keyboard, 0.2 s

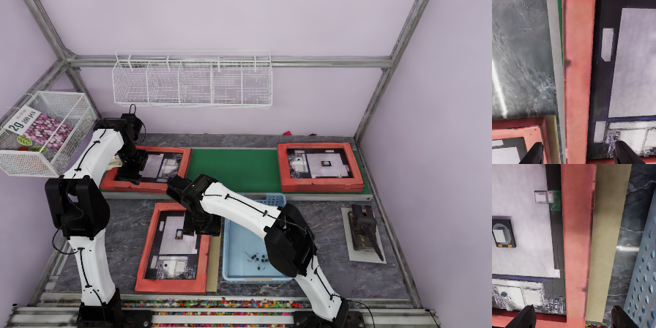R -128 769 343, -9 100 0, 100 9 0, 56. L -376 744 547, -9 99 8, 5 -7 100, 57. Camera 873, 1 78 63, 100 -1 0

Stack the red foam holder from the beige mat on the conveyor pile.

-
